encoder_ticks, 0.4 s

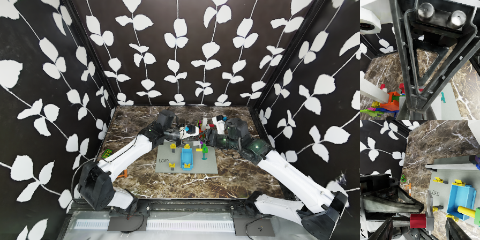R joints 39 66 63 -31 -18 49, 248 -47 294, 44 74 -51, 18 -63 -76, 62. L joints -35 82 67 -18 47 42, 255 -19 283, 6 -93 -37, -96 4 -26, 11. Camera -124 59 883, 63 0 -77, 1 -100 1
2487,2794,2766,1700,1840,2610,62,1655,2984,2810,1839,2580,2531,11

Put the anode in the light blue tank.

2487,2796,2766,1703,1841,2610,57,1655,2984,2811,1839,2580,2531,0
